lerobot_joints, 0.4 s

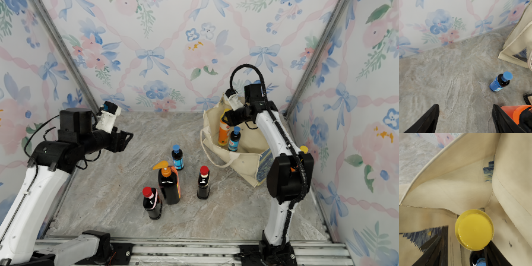R joints 8 113 109 -47 -22 -18, 505 -175 224, 54 45 -71, 58 -81 -8, 46. L joints -8 66 80 -50 10 8, 323 226 326, 75 -29 -59, -37 -93 -2, 65. Camera -112 -52 856, 64 1 -77, 1 -100 0
{"right_j1.pos": 8.0, "right_j2.pos": 112.8, "right_j3.pos": 109.5, "right_j4.pos": -46.5, "right_j5.pos": -22.3, "right_j6.pos": -18.1, "right_grip.pos": 50, "left_j1.pos": -8.2, "left_j2.pos": 65.7, "left_j3.pos": 79.7, "left_j4.pos": -50.0, "left_j5.pos": 9.8, "left_j6.pos": 8.1, "left_grip.pos": 70}

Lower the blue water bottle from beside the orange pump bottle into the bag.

{"right_j1.pos": 7.6, "right_j2.pos": 114.3, "right_j3.pos": 123.4, "right_j4.pos": -51.0, "right_j5.pos": -21.5, "right_j6.pos": -17.7, "right_grip.pos": 50, "left_j1.pos": -8.2, "left_j2.pos": 65.7, "left_j3.pos": 79.7, "left_j4.pos": -50.0, "left_j5.pos": 9.8, "left_j6.pos": 8.1, "left_grip.pos": 70}
